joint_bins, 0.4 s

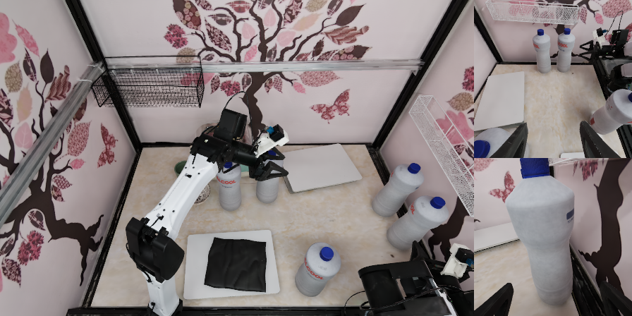R joints -89 59 7 22 -76 -23, 170 -483 148, 97 -19 -13, -20 -97 -10, 94. L joints -28 104 112 -51 53 34, 327 -28 364, 2 -91 -42, -100 -3 2, 54. Camera -128 87 918, 66 1 -75, -1 -100 -2

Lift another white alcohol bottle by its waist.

129 128 127 130 129 131 255 128 128 128 128 128 128 147
